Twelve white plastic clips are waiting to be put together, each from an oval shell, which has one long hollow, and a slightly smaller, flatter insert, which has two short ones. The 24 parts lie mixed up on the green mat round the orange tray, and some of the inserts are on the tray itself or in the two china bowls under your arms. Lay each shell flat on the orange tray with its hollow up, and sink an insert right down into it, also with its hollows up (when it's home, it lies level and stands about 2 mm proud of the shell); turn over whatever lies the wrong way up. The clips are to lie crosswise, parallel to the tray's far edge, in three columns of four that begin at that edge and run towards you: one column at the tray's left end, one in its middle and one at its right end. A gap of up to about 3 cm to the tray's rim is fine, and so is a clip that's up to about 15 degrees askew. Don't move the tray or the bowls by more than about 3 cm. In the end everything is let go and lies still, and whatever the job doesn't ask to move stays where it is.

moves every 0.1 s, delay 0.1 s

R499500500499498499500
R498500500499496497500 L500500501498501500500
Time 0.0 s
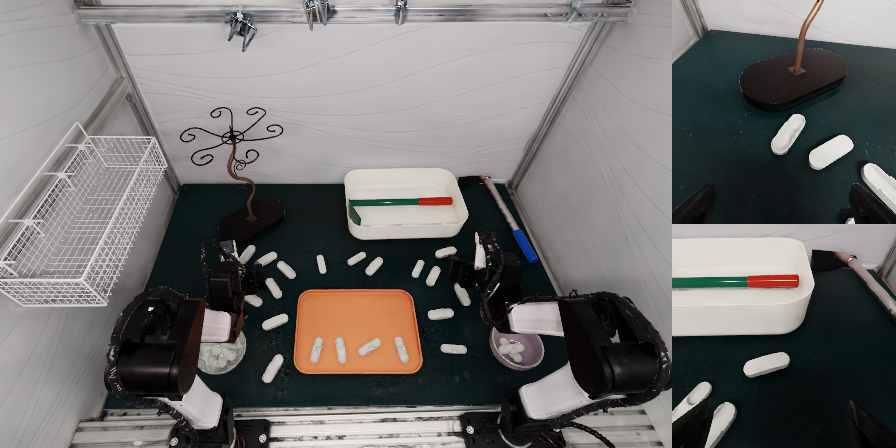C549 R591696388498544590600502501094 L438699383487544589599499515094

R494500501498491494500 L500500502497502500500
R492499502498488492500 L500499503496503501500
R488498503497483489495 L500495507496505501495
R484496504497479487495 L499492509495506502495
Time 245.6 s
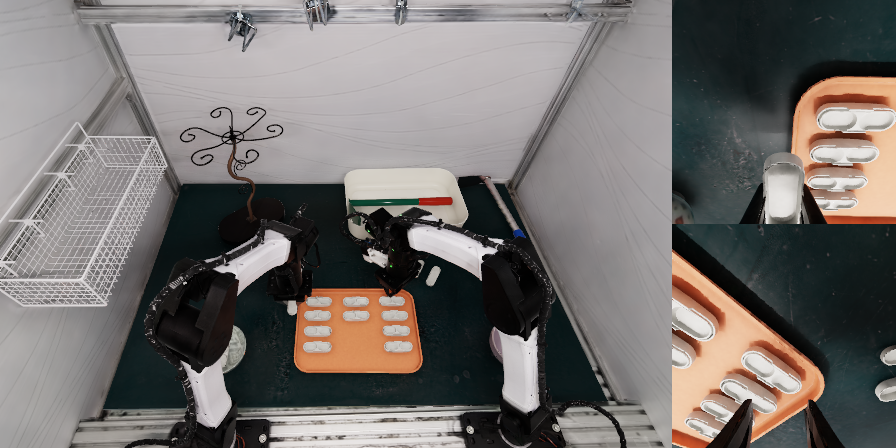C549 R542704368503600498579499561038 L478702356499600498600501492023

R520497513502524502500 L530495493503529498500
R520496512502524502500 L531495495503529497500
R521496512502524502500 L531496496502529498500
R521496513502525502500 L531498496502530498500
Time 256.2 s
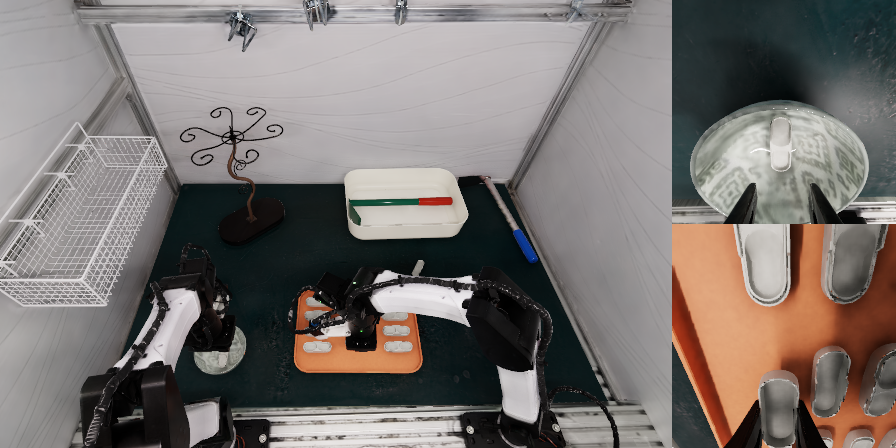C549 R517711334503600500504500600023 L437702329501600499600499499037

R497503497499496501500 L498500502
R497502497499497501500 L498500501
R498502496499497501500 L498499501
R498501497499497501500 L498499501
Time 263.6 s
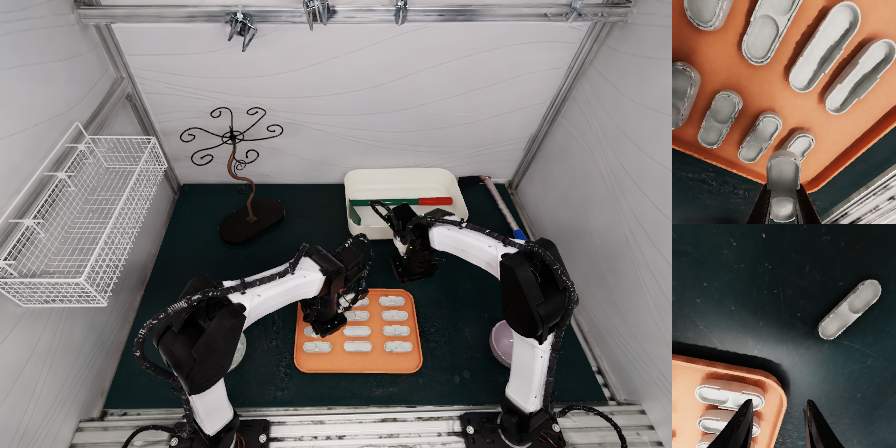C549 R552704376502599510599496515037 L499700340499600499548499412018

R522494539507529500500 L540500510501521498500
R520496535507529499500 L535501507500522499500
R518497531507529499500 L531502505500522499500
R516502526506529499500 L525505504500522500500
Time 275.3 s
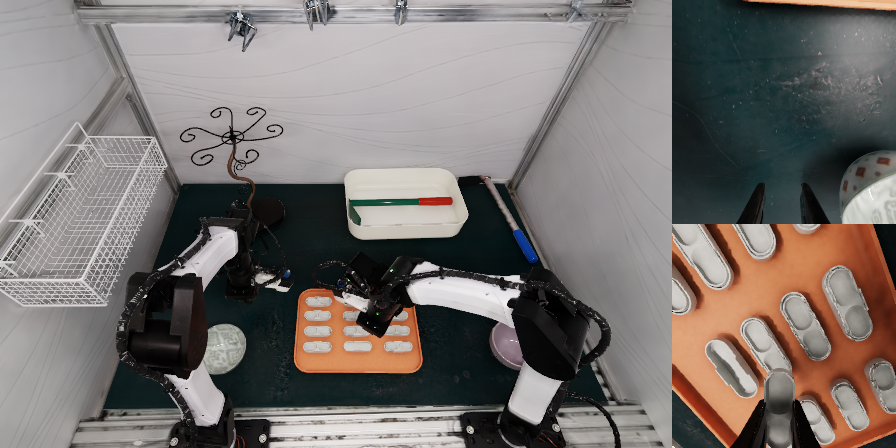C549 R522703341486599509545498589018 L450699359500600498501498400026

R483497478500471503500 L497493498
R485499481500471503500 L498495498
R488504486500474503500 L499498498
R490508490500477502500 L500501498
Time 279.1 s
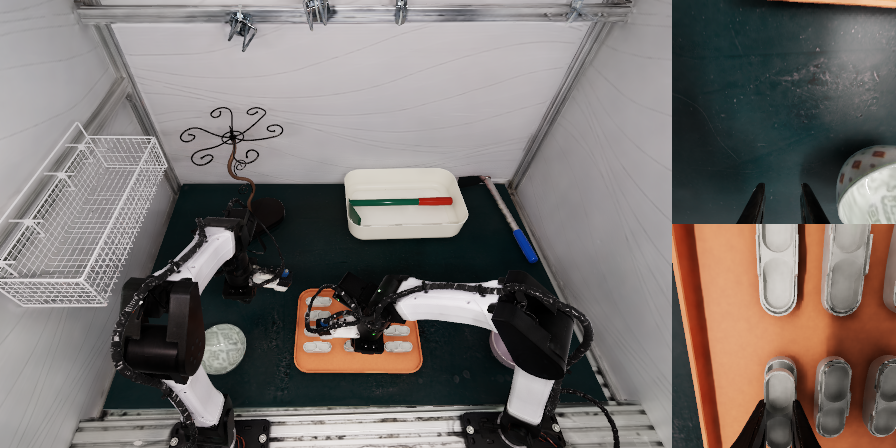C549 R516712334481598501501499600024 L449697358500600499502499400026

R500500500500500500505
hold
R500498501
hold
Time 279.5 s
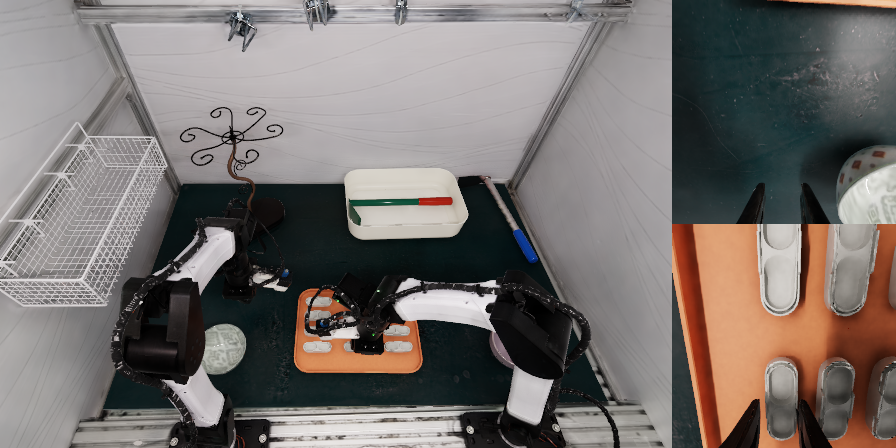C549 R516712333481598501501500600027 L449697358500600500502500400026

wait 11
R499497500
R499495500
R499490500
R500485501
R499478501
R498473502
R501473502
R505476502
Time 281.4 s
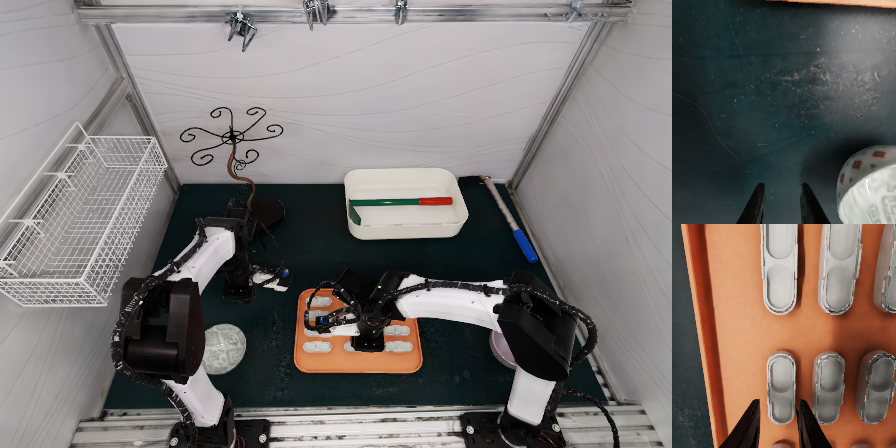C549 R515706334480598501501499600027 L449697358500600500502500400026

R513481504
R518485507
R526488512
R532491514
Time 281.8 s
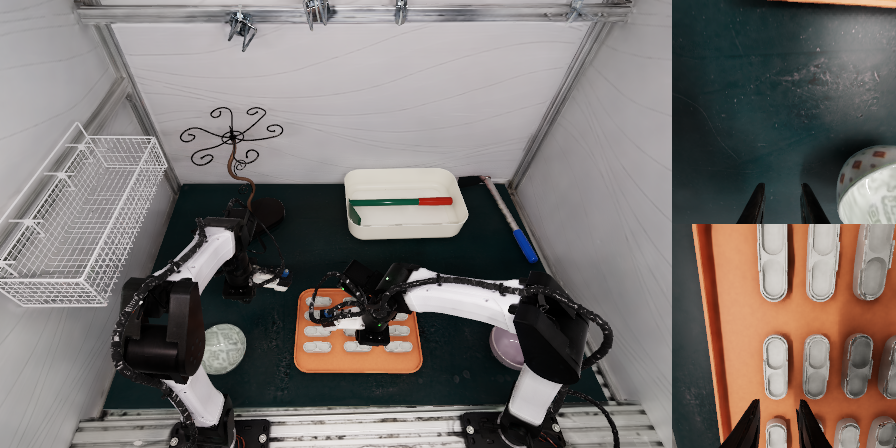C549 R519702337480598502502498600027 L449697358500600500502500400026

R539495514498498499500
R543498513498497498500
R536499509498496498500
R536499508498496499500
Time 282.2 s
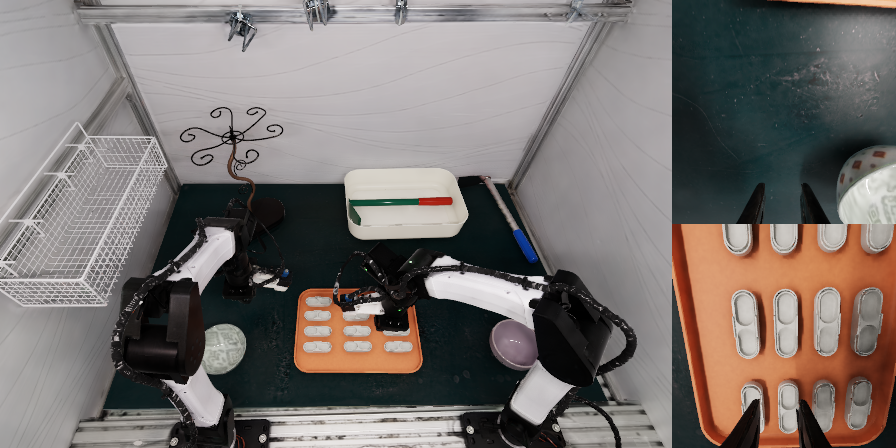C549 R532700344480598502504498600027 L449697358500600500502500400026

R537498509498496499500
R538498509498497500500
R540497511498497499500
R540498510497496499500
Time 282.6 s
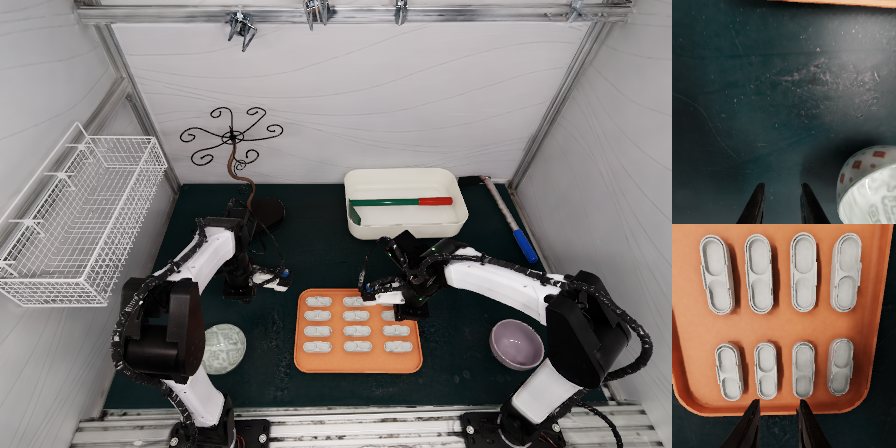C549 R543699349480598503504498600027 L449697358500600500502500400026

R538498509497495500500
R539498509497495500500
R538497508498495500500
R532496506498495500500
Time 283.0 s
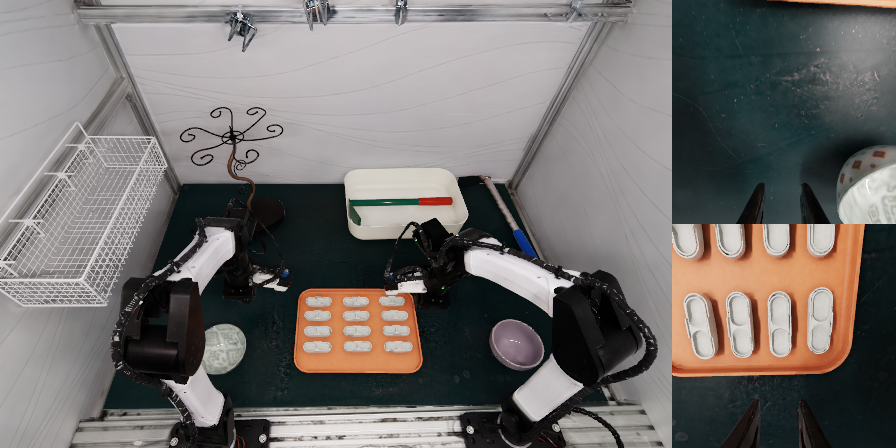C549 R556699355481598502504499600027 L449697358500600500502500400026

R527496505498495500500
R521495504498496501500
R518495505498496501500
R513495504498497501500
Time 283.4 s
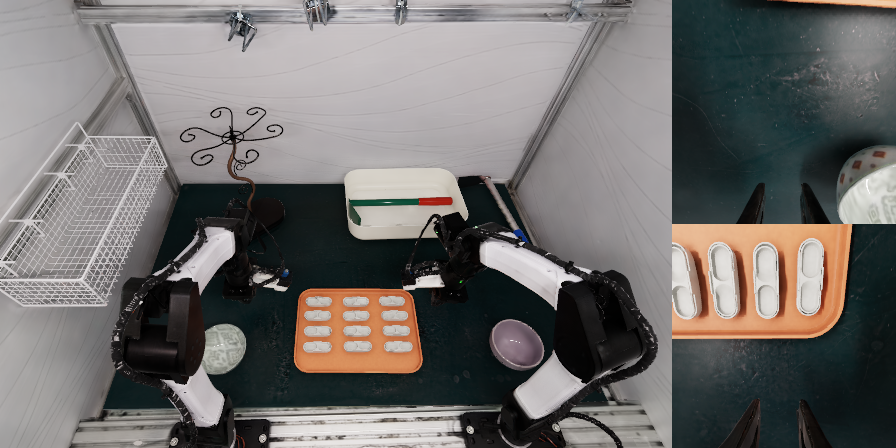C549 R565698358481598502502499600027 L449697358500600500502500400026

R511497503498497501500
R508499501497498501500
R508500500497498500500
R508500500496499500500
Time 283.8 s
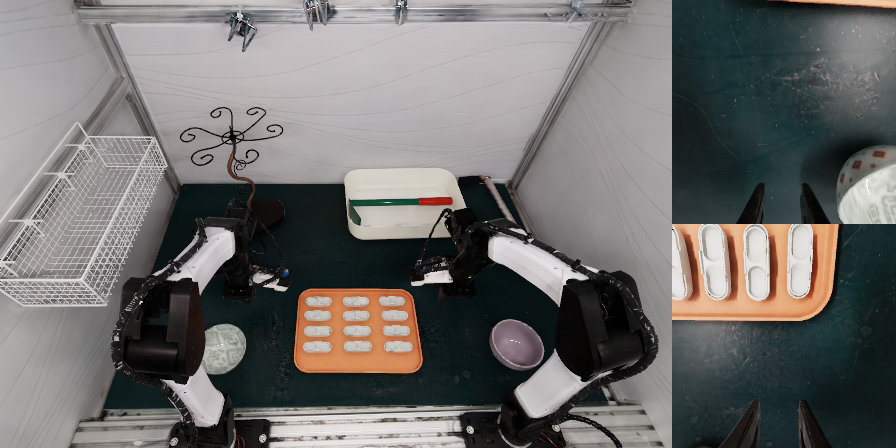C549 R569697360480598503501497600027 L449697358500600500502500400026

R507501500496499500500
R507502500496499500500
R507502500496499501500
R504503499496499501500
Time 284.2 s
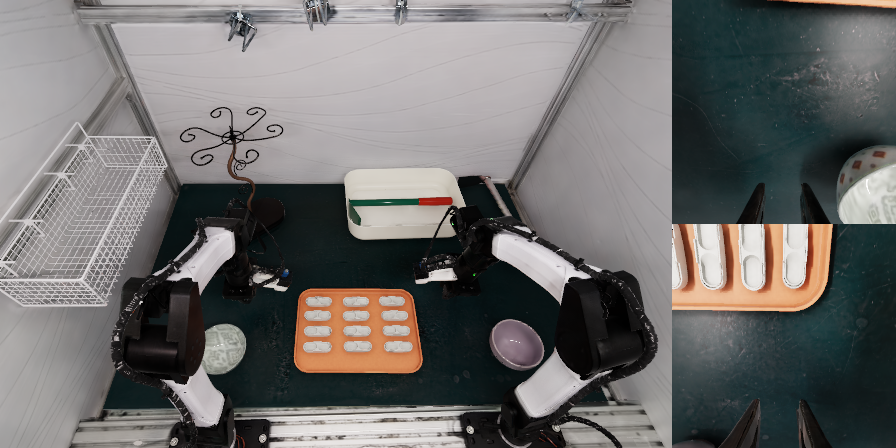C549 R571696361481598503500497600027 L449697358500600500502500400026

R502502498496499501500
R499503497496499500500
R499503497496500500500
R499503497496500500500
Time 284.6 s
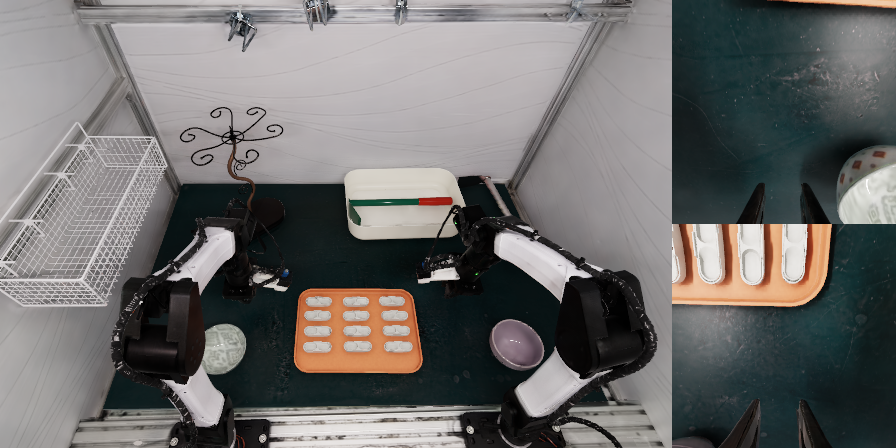C549 R572696361480598503500497600027 L449697358500600500502500400026

R499503497496500500500
R499502497496500500500
R499501498
hold
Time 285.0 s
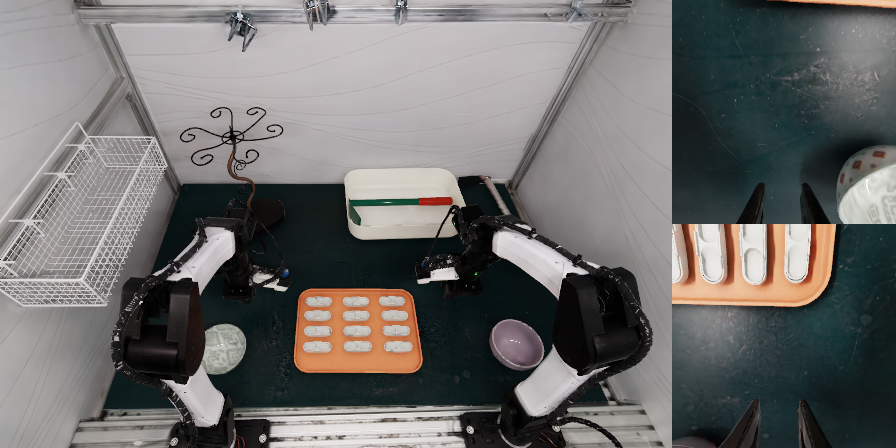C549 R572697361481598500500500600027 L449697358500600500502500400026

hold
hold
hold
hold
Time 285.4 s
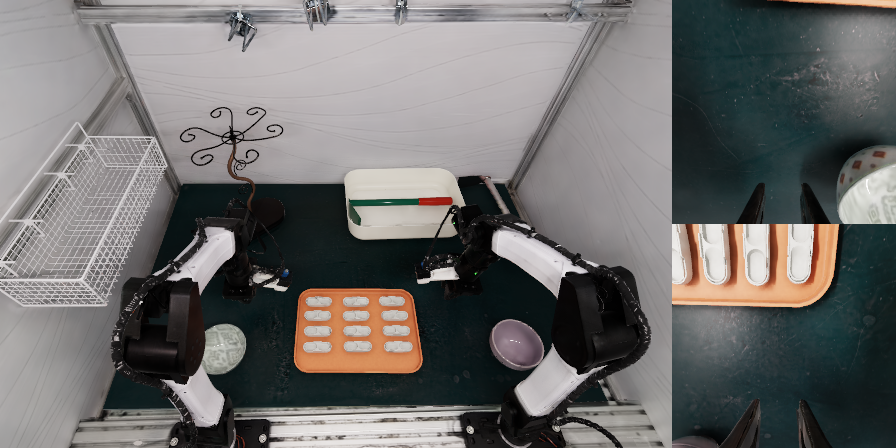C549 R571697361480598499500501600027 L449697358500600500502500400026

hold
hold
hold
hold
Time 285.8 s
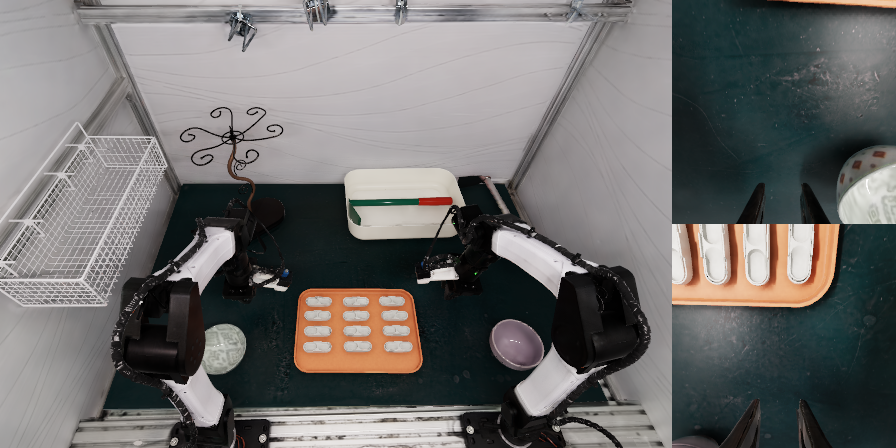C549 R571697361480598499500501600027 L449697358500600500502500400026

hold
hold
hold
hold
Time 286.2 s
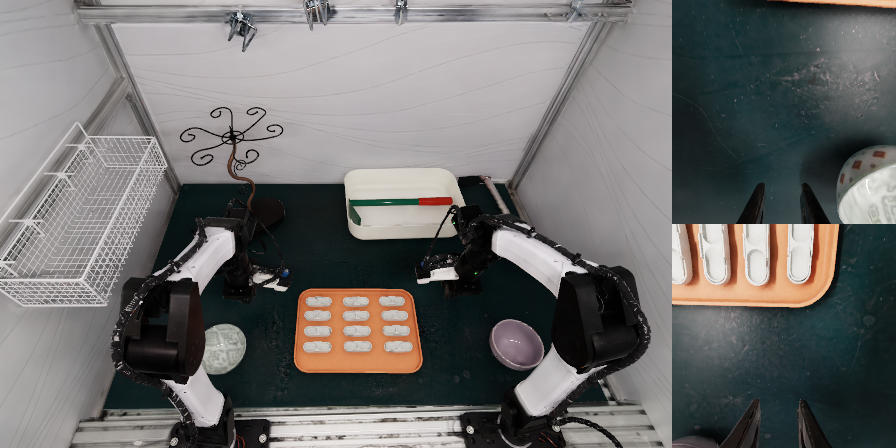C549 R571697361480598499500501600027 L449697358500600500502500400026

hold
hold
hold
hold
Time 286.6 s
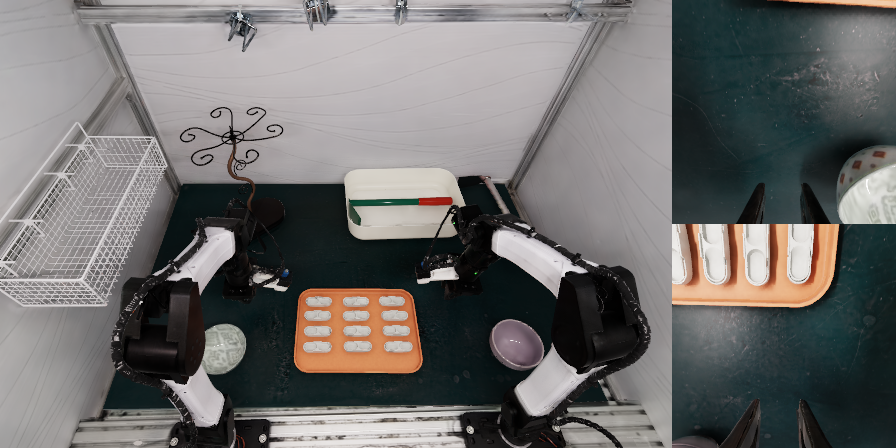C549 R571697361480598499500501600027 L449697358500600500502500400026

done
